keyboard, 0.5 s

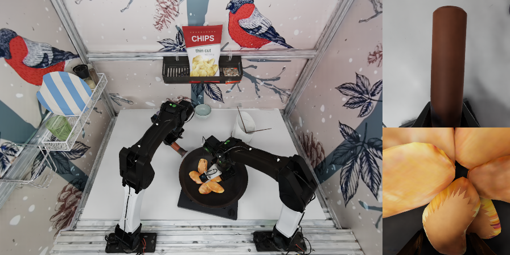R 139 803 388, 6 99 9, -47 -5 88, 55. L -115 701 510, -29 94 19, 60 2 80, 31. Camera 884, -1 77 64, 100 1 0

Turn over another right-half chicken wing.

R> a1 w1 x13 L> x7
